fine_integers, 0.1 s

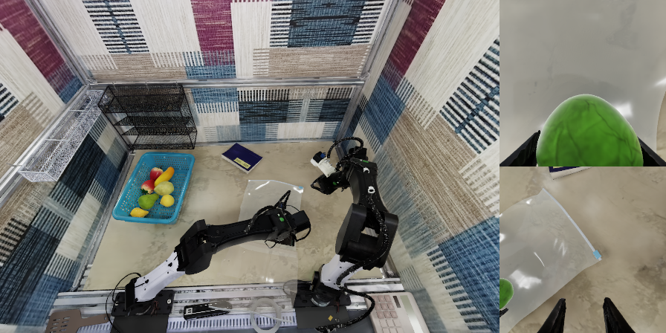R 363 -345 156, 42 44 -79, 60 -79 -13, 36. L 207 -178 32, 28 -5 -96, -24 -97 -2, 82. Camera -110 -75 883, 62 -1 -79, -4 -100 -2
36311,-34515,15610,-25856,-8014,-7999,3584,20744,-17790,3183,30651,-3827,4553,8216

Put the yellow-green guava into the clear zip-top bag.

36336,-34505,15583,-25855,-8033,-8008,3610,19810,-15488,9320,30706,-4116,4389,8254
